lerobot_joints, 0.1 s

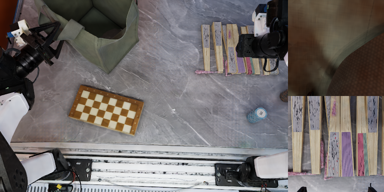R joints 2 93 79 -51 0 1, 385 -295 153, 42 0 -91, 0 -100 0, 64. L joints 19 78 35 42 57 -90, 376 283 240, 79 -61 -1, 2 1 100, 47. Camera -2 22 817, 31 2 -95, 3 -100 -1
{"right_j1.pos": 2.1, "right_j2.pos": 93.3, "right_j3.pos": 78.9, "right_j4.pos": -51.3, "right_j5.pos": 0.3, "right_j6.pos": 0.8, "right_grip.pos": 68, "left_j1.pos": 18.8, "left_j2.pos": 78.4, "left_j3.pos": 34.9, "left_j4.pos": 41.8, "left_j5.pos": 56.7, "left_j6.pos": -90.5, "left_grip.pos": 50}

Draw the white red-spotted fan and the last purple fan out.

{"right_j1.pos": 2.1, "right_j2.pos": 93.3, "right_j3.pos": 78.9, "right_j4.pos": -51.4, "right_j5.pos": 0.3, "right_j6.pos": 0.8, "right_grip.pos": 68, "left_j1.pos": 21.2, "left_j2.pos": 76.6, "left_j3.pos": 33.7, "left_j4.pos": 40.6, "left_j5.pos": 59.3, "left_j6.pos": -90.1, "left_grip.pos": 50}
